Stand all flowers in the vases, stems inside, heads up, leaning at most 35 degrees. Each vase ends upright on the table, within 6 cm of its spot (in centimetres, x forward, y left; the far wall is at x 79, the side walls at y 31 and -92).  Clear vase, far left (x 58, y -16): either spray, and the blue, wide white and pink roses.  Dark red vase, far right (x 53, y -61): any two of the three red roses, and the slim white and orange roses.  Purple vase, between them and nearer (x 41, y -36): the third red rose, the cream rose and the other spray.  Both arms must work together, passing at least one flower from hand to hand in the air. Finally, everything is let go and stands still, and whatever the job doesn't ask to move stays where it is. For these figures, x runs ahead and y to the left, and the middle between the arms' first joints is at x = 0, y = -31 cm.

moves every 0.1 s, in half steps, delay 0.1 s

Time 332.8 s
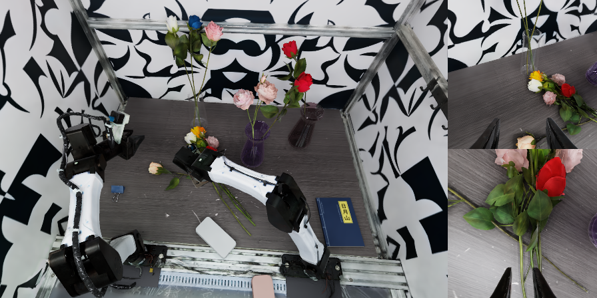C558 R484707354504591542588477542020 L426666373545542579587499451046

R531534484488502481500
R531526484490502481500
R531520482491500483500
R528514480491500485500
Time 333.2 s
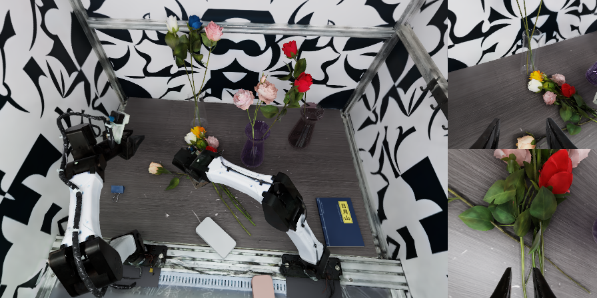C558 R484710354506591541588476542020 L426666373545542579587499451046

R530514480491500485500
R530514480491500485500
R530514480491500485500
R528512480493498485500
R528512480493498485500
R529512482493500485500
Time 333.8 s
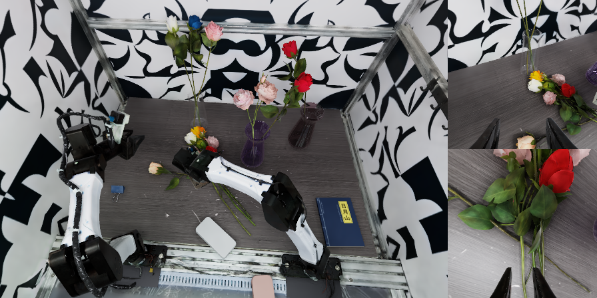C558 R484710354506591540587475542020 L426666373545542579587499451046

R529512484493500485500
R527512484493500487500
R525510484495500486500
R523510486495500486500
